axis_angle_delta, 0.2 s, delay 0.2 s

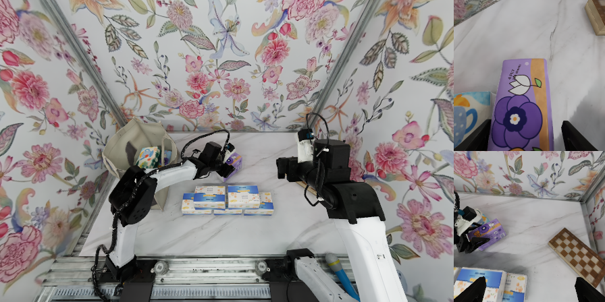R 273 -280 336, 80 7 -60, 9 -100 0, 94. L 433 -68 91, 49 -55 -68, -74 -67 0, 77. Camera -59 -61 793, 64 0 -77, 0 -100 0

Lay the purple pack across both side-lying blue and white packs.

right position: 0.0 0.0 0.0; gripper: 9.5
left position: 1.0 -0.8 -0.6; rotation: -0.67 -0.72 0.16 1.6; gripper: 7.6
